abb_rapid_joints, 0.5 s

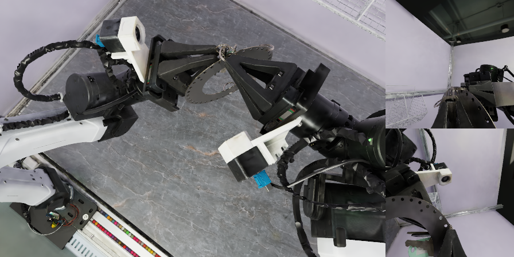R joints 31 102 98 17 -60 -70, 338 63 451, -1 99 11, 15 -11 98, 2. L joints -20 86 46 86 27 -31, 341 104 425, 44 -63 63, -86 -51 9, 10. Camera 169 7 769, 22 16 -96, 58 -81 0
T_ROB_R: MoveAbsJ [30.7,101.7,97.7,16.7,-59.9,-70.4], vmax, fine, tool0;
T_ROB_R: g_MoveTo 1.6;
T_ROB_L: MoveAbsJ [-19.5,86.2,46.3,86.1,26.8,-31.1], vmax, fine, tool0;
T_ROB_L: g_MoveTo 9.6;

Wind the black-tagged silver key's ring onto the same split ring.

T_ROB_R: MoveAbsJ [30.8,101.9,97.8,16.7,-60.6,-70.5], vmax, fine, tool0;
T_ROB_R: g_MoveTo 0.0;
T_ROB_L: MoveAbsJ [-14.7,68.9,52.6,40.5,37.6,-22.7], vmax, fine, tool0;
T_ROB_L: g_MoveTo 9.2;
